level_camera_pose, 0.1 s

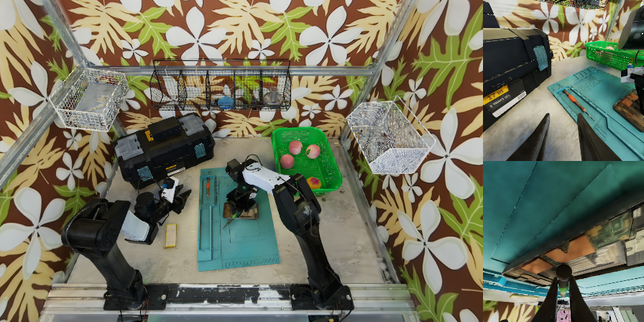R -23 862 420, -23 94 -26, 78 2 -62, 12. L -232 797 494, 54 22 82, 84 -1 -55, 40. Camera 886, 0 78 63, 100 0 0
R494715355477594474578502438012 L442699374554522582584499445040

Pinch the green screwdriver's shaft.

R495709357476594477580506440000 L443700373555521581583500444039
